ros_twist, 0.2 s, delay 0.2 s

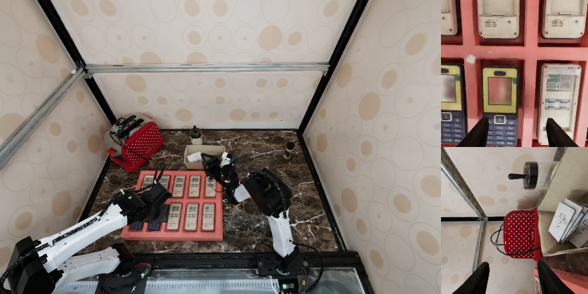R 422 14 138, 77 64 0, 0 0 -100, 56. L 173 192 94, 30 0 -95, 0 -100 0, 61. Camera -129 -55 885, 64 -1 -77, -1 -100 0

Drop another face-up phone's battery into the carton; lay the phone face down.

right_twist: {linear: {x: 0.000, y: 0.000, z: 0.000}, angular: {x: 0.00, y: 0.00, z: 0.00}}
right_gripper: {position: 0.056}
left_twist: {linear: {x: 0.003, y: 0.024, z: -0.012}, angular: {x: 0.00, y: -0.01, z: -0.01}}
left_gripper: {position: 0.061}
